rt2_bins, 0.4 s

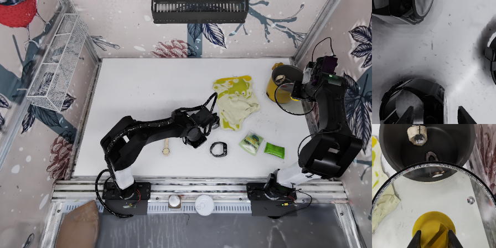R 366 -419 194, 46 -12 -88, -26 -97 0, 28. L 223 4 42, 16 -20 -97, -80 -59 -1, 45. Camera -154 45 931, 46 1 -89, 1 -100 -1

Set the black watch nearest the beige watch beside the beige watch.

0 166 121 125 128 127 128 196 128 128 128 127 128 128 170
